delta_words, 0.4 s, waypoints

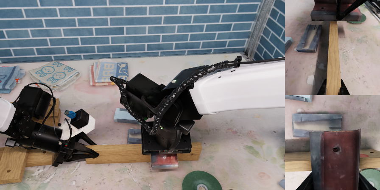R 64 483 358, 2 94 34, 100 -3 4, 62. L -110 515 364, 87 49 5, 6 1 -100, 18. Camera 561, 2 66 75, 100 -3 0

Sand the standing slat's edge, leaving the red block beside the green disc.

R right 58 down 3 away 6 ccw 1 tipright 2 close 40 L right 0 tipaway 0 close 18
